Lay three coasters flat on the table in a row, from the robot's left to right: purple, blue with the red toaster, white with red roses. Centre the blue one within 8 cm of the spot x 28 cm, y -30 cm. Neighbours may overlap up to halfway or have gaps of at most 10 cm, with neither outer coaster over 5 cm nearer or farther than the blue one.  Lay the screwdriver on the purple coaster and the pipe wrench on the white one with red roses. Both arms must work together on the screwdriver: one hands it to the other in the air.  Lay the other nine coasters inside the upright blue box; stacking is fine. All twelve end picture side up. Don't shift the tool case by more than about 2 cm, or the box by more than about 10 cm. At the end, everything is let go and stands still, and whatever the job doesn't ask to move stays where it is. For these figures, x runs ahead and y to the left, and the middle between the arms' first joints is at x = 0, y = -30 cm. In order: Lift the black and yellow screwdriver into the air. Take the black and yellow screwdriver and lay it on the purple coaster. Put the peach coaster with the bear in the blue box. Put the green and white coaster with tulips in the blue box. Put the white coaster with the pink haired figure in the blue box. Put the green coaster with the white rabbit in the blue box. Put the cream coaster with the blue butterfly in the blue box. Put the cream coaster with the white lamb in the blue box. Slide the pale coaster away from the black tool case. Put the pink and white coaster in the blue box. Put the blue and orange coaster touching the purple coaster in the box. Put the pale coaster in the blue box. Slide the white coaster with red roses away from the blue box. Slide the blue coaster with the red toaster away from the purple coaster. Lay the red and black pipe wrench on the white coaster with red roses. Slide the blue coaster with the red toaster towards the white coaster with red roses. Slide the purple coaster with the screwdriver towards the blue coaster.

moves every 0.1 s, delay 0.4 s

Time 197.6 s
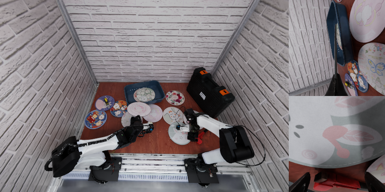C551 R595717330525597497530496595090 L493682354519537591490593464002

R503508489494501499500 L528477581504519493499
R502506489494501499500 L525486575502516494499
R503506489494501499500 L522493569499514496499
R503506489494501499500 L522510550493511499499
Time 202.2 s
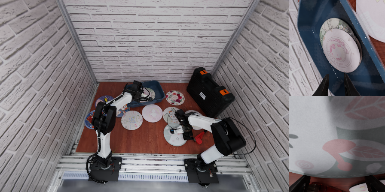C551 R584720334529596502493500600090 L497692404525576560471565430026

R470506496496486503500
R469506493496487503500
R469506490496489503500
R469506488495491502500
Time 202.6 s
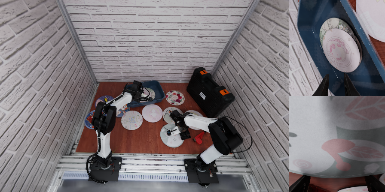C551 R577720335528596507475500597090 L497692404525576560471565430026

R470506486495493502500
R470506484495496502500
R471506481495498502500
R471506479494501502500
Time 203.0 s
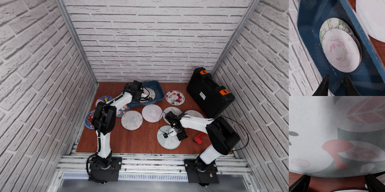C551 R569720334527596511462500593090 L497692404525576560471565430026

R472507477494503501500
R474507476494506501500
R476507475494508501500
R482506478494507500500
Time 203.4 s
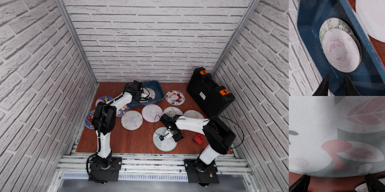C551 R560720332525596514456498590090 L497692404525576560471565430026

R487506480494505499500
R495502484495504497500
R500498487495502496500
R505491487494502495500
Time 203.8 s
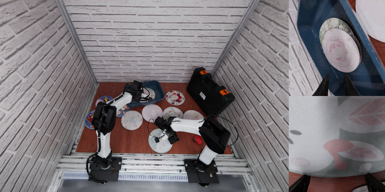C551 R552719328524596514458497591090 L497692404525576560471565430026

R508486488493501494500
R506475490495502496500
R504466493497502498500
R491469492506507505460
